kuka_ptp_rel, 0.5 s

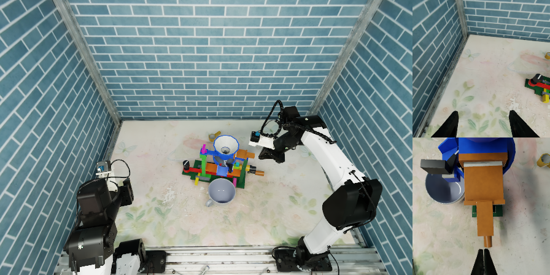R joints 10 98 96 -76 -27 -65, 330 -168 227, 10 48 -87, 98 -20 0, 2. L joints 10 28 54 -57 -1 -1, 186 341 294, 84 17 -52, 20 -98 0, 59. Camera -126 62 903, 64 -1 -77, -1 -100 1

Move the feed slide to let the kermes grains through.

R: PTP_REL {A1 -0.08, A2 0.08, A3 0.23, A4 -0.14, A5 -0.02, A6 -0.08}
R: GRIP(2.0)
L: GRIP(59.6)
